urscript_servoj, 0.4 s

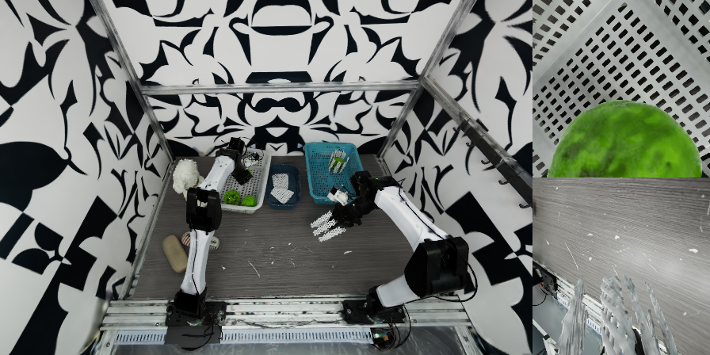R joints 8 88 74 -76 -35 1, 246 -168 170, -8 57 -82, 11 -81 -58, 11. L joints -11 142 132 -56 2 39, 559 177 76, 37 -11 -92, -74 -64 -22, 70. Camera -127 63 907, 63 0 -78, -1 -100 0
servoj([0.1462, 1.5278, 1.2901, -1.3347, -0.6195, 0.0131]) # right
rq_move(224) # right
servoj([-0.1971, 2.4777, 2.3072, -0.9782, 0.0295, 0.6806]) # left
rq_move(62) # left

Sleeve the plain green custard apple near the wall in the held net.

servoj([0.1462, 1.5278, 1.2901, -1.3347, -0.6186, 0.0132]) # right
rq_move(222) # right
servoj([-0.1618, 2.4111, 2.4553, -1.1273, 0.1941, 0.7498]) # left
rq_move(91) # left
